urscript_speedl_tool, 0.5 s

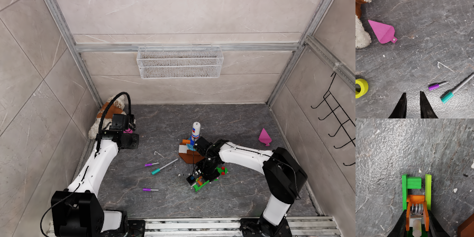R 119 848 327, -21 96 -15, -58 0 81, 26. L -219 720 458, 3 87 50, 100 2 -10, 18. Camera 897, 0 77 64, 100 0 0

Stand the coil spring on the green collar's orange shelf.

speedl(in_tool([-0.004, 0.001, 0.016, 0.00, 0.00, 0.00]), a=5) # right
rq_move(200) # right
speedl(in_tool([0.000, 0.000, 0.000, 0.00, 0.00, 0.00]), a=5) # left
rq_move(205) # left
